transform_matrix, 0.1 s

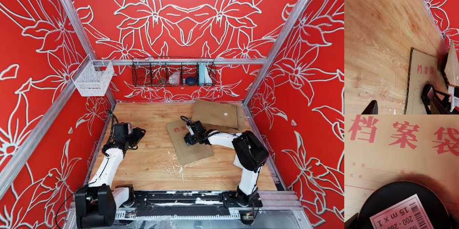R 374 -67 27, 47 24 -85, 46 -89 1, 91. L 324 257 156, 69 -34 -64, 35 -62 71, 59. Camera -130 65 881, 65 0 -76, 0 -100 -1
right matrix: 0.751 0.464 0.469 0.374 0.401 -0.886 0.235 -0.067 0.525 0.011 -0.851 0.027; gripper: 0.091
left matrix: 0.636 0.345 0.691 0.324 0.708 -0.617 -0.343 0.257 0.307 0.707 -0.637 0.156; gripper: 0.059

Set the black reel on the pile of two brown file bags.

right matrix: 0.745 0.474 0.469 0.375 0.402 -0.881 0.251 -0.063 0.532 0.002 -0.847 0.029; gripper: 0.078
left matrix: 0.636 0.345 0.691 0.324 0.708 -0.617 -0.344 0.257 0.308 0.707 -0.636 0.156; gripper: 0.060
